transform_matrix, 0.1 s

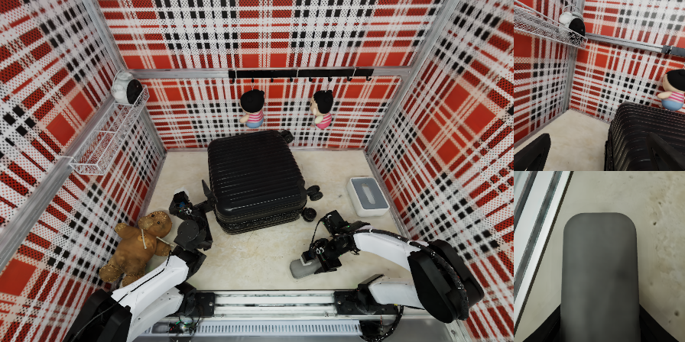R 127 -151 28, -16 49 -86, 95 30 -1, 60. L 298 279 279, 93 33 16, 30 -93 20, 90. Camera -121 55 878, 64 0 -77, -1 -100 -1
right matrix: -0.254 0.953 -0.164 0.127 0.817 0.302 0.491 -0.151 0.518 -0.009 -0.856 0.028; gripper: 0.060
left matrix: -0.215 0.296 0.931 0.298 0.144 -0.933 0.330 0.279 0.966 0.205 0.158 0.279; gripper: 0.090

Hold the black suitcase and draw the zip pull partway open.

right matrix: -0.255 0.953 -0.163 0.126 0.811 0.302 0.500 -0.150 0.526 -0.005 -0.850 0.021; gripper: 0.049
